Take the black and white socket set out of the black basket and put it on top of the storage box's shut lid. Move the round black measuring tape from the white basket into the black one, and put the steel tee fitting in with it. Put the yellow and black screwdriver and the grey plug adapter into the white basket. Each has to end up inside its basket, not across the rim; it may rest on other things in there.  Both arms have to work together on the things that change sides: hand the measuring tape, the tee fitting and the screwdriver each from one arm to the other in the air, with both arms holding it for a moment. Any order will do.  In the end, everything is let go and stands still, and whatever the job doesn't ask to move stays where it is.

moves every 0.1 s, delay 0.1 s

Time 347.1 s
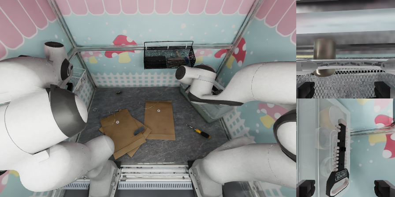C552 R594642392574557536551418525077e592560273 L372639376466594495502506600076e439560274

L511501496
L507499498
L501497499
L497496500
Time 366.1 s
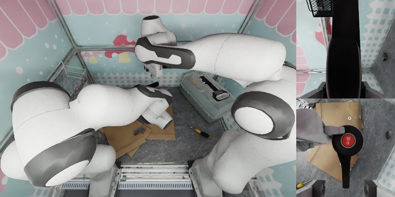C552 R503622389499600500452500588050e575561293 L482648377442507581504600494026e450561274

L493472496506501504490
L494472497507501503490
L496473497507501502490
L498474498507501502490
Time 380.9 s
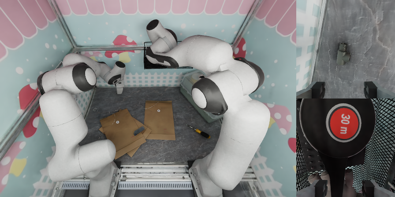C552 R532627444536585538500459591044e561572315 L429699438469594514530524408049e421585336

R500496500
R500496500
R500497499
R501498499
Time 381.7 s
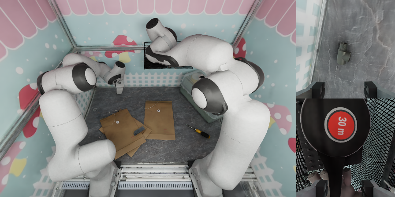C552 R531624444535585539500458591043e561572314 L429699438469594514530524408049e421585336

R483458477
R483457476
R484461477
R486465479
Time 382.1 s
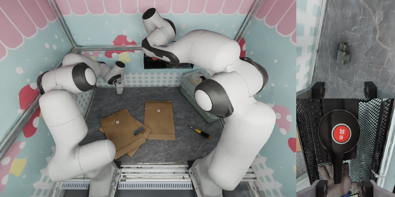C552 R526612439535585539501458591043e562570312 L429699438469594514530524408049e421585336

R490478485
R494489490
R498498494
R499501495
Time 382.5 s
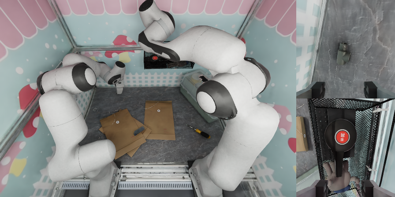C552 R523604436535585539501458591043e562570310 L429699438469594514530524408049e421585336

R499502495
R499501496
R499501496
R500501497
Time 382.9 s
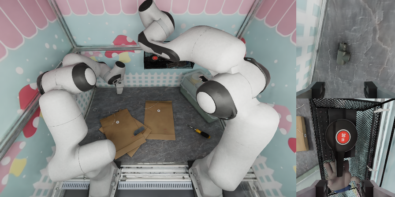C552 R523604435535585539500458591043e562570310 L429699438469594514530524408049e421585336

R501501498
R502501499
R503501499
R502500499
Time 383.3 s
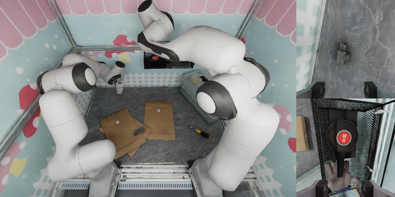C552 R522605435535585539500459591043e562570310 L429699438469594514530524408049e421585336

R502500499
hold
hold
hold
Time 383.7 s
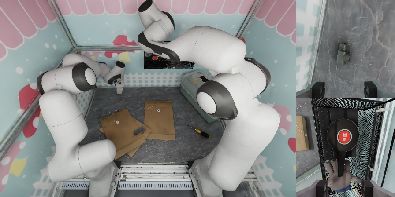C552 R523605434535585538500459591043e562569309 L429699438469594514530524408049e421585336

hold
hold
hold
L503508503500502503500
L506516506500505505500
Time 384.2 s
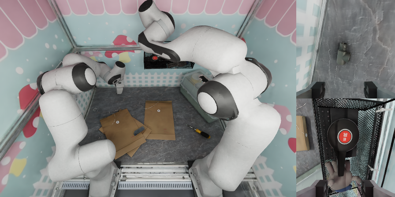C552 R523605434535585538500459591043e562569309 L429699438469594514530524408049e421586336

L509529510500509509500
L512539515500511512500
L510534516501509510500
L504533519502506508500
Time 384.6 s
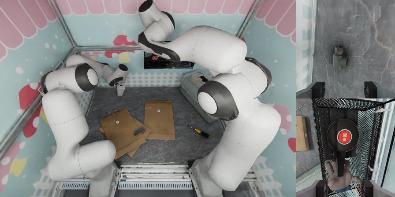C552 R523605434535585539500459591043e562569309 L432705437464592516521524405049e422588339

L496529519502503506500
L491525519502502505500
L490523518503501504500
L491520517503501503500
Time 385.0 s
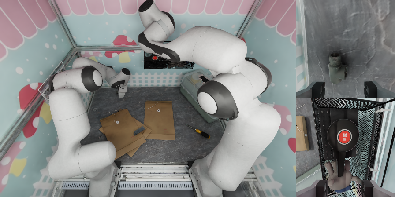C552 R523605434535585539500459591043e562569309 L432713439461591516517524404049e423593343

L494518515503501503500
L495516514503501503500
L497512513503501503500
L498511513503501502500
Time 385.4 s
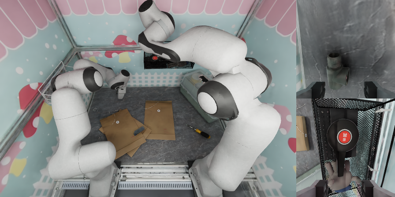C552 R523605434535585539500459591043e562569309 L429717440461591516517524404049e423596345

L497511513503501502500
L497512513503501503500
L496513513503501503500
L497511512503501503500
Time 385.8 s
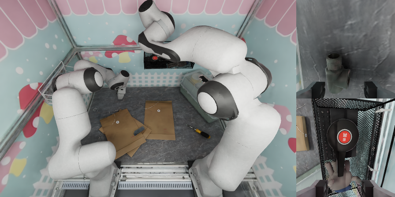C552 R523605434535585539500459591043e562569309 L429719441461591516517524405049e422598346

L499509512503501503500
L500507511503501503500
L500505511503501503500
L500505511503501503500
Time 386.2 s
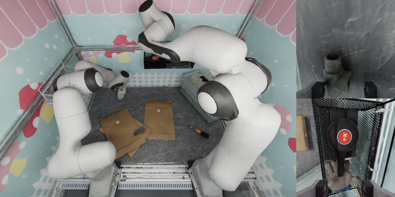C552 R523605434535585539500459591043e562569309 L428720441461591516517524404049e422599347

L499505511503501503500
L500505509502501502500
L501504506
L500503504
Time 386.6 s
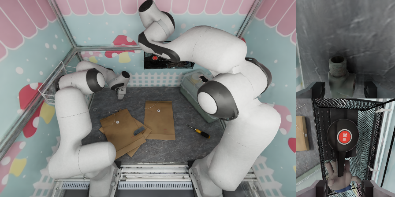C552 R523605434535585539500459591043e562569309 L428721443459589518516527405049e423600348

L499500502
hold
hold
hold
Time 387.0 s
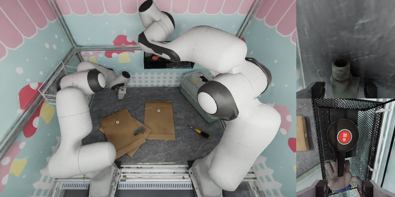C552 R523605434535585539500459591043e562569309 L428721444459589519515527405050e424601348

hold
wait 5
L500499498500500500460
L500499498500500500460
L500499498500500500464
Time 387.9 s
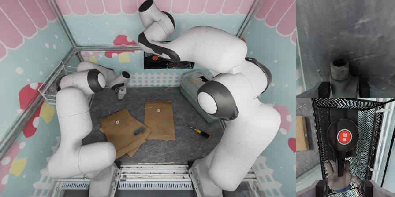C552 R523605434535585539500459591043e562569309 L428721444459589519515527405035e424601348

L500499498500500500467
L500499498500500500467
L500499498500500500467
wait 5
L500499498
hold
hold
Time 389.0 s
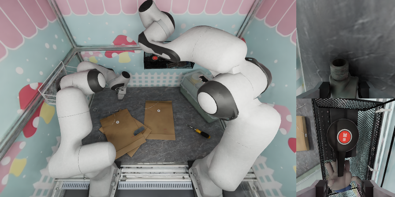C552 R523605434535585539500459591043e562569309 L428721444459589519515527405034e424601348

hold
R501501493499499504500 L500488498
R503503485498499508500 L500477497
R506506472496497514500 L502464493499499499490
